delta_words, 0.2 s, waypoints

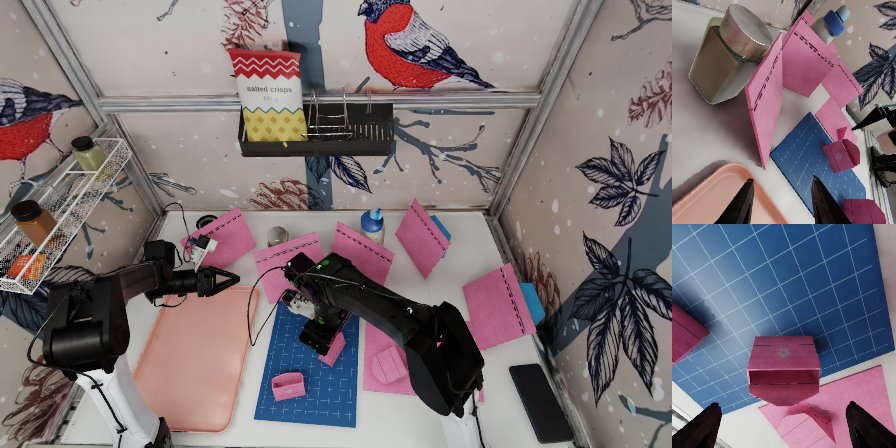R -29 771 353, 0 100 1, 51 0 86, 91. L -282 763 503, 91 31 28, 42 -67 -62, 43. Camera 875, -1 74 67, 100 2 0

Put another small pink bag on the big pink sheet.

R down 3 away 1 tipaway 0 close 1 L right 0 tipaway 0 close 1
